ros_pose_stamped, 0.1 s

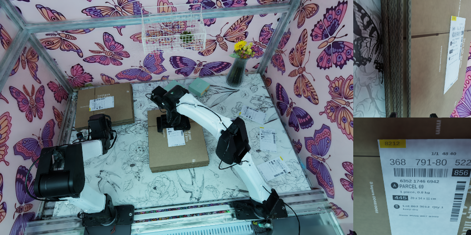R 323 34 119, -2 7 -100, 8 -99 -8, 94. L 402 372 64, 74 28 -61, 61 10 79, 30. Camera -82 12 876, 53 0 -85, -4 -100 -3
right_pose: {position: {x: 0.3226, y: 0.0340, z: 0.1186}, orientation: {x: -0.998, y: -0.041, z: 0.008, w: 0.037}}
right_gripper: {position: 0.0937}
left_pose: {position: {x: 0.4023, y: 0.3722, z: 0.0643}, orientation: {x: 0.554, y: 0.706, z: 0.376, w: 0.231}}
left_gripper: {position: 0.0298}

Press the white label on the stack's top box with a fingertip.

right_gripper: {position: 0.0946}
left_pose: {position: {x: 0.3939, y: 0.3723, z: 0.0614}, orientation: {x: 0.556, y: 0.709, z: 0.373, w: 0.220}}
left_gripper: {position: 0.0301}
